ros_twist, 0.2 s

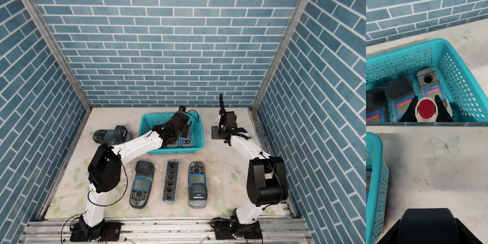R 439 -268 131, 64 2 -77, 3 -100 0, 64. L 453 -67 168, 77 -24 -60, -30 -95 0, 24. Camera -131 -52 890, 64 -2 -76, -2 -100 1

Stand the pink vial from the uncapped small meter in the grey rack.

right_twist: {linear: {x: 0.000, y: 0.000, z: 0.000}, angular: {x: 0.00, y: 0.00, z: 0.00}}
right_gripper: {position: 0.054}
left_twist: {linear: {x: -0.271, y: 0.076, z: 0.029}, angular: {x: 0.20, y: 0.17, z: -0.31}}
left_gripper: {position: 0.013}
